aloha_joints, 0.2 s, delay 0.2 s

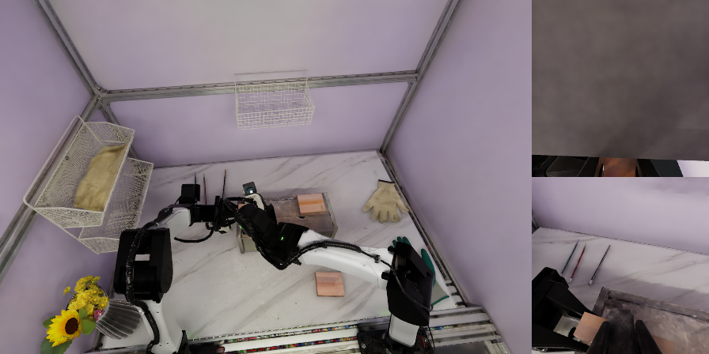R joints 56 107 86 -11 40 19, 369 78 230, 88 20 -43, 24 -97 6, 22. L joints -4 114 71 -18 88 -120, 374 111 174, -6 -100 -4, 100 -6 -2, 20. Camera -50 55 882, 63 -4 -78, -8 -100 -2
[-0.072, 1.993, 1.243, -0.313, 1.529, -2.094, 0.22, 0.986, 1.873, 1.496, -0.200, 0.693, 0.336, 0.24]

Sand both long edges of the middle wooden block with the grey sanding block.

[-0.071, 1.993, 1.243, -0.314, 1.529, -2.094, 0.00, 1.022, 1.993, 1.622, -0.214, 0.685, 0.381, 0.00]
